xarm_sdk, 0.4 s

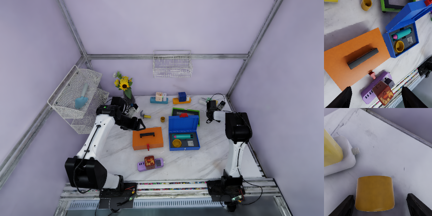R 510 -397 23, 50 -59 -64, -76 -66 2, 75. L 277 186 220, 17 -55 -82, -34 -81 47, 70. Camera -128 63 874, 64 -1 -77, -2 -100 0
right.set_servo_cartesian([510.3, -397.0, 22.7, 178.6, -50.3, -48.0])
right.set_gripper_position(692)
left.set_servo_cartesian([277.4, 186.0, 219.9, 149.8, -19.1, -11.7])
left.set_gripper_position(645)

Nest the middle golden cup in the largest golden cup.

right.set_servo_cartesian([516.1, -394.1, 24.8, 180.1, -50.4, -48.3])
right.set_gripper_position(703)
left.set_gripper_position(652)
